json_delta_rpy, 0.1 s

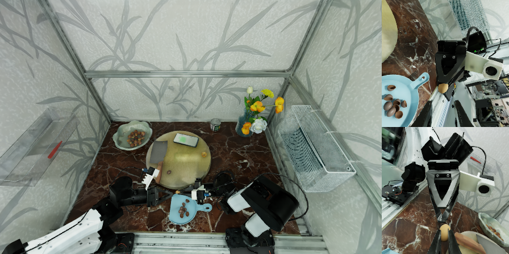R 151 -15 182, -4 100 4, 87 2 48, 11. L 141 35 192, 13 -97 -22, -47 -25 84, 28. Camera -112 -62 888, 67 -1 -75, -3 -100 -2

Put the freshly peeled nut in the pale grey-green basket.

{"right": {"grip": 0.00}, "left": {"position": {"x": -0.8, "y": -0.3, "z": 0.7}, "rotation": {"roll": -0.1, "pitch": 0.2, "yaw": -0.1}, "grip": 0.28}}
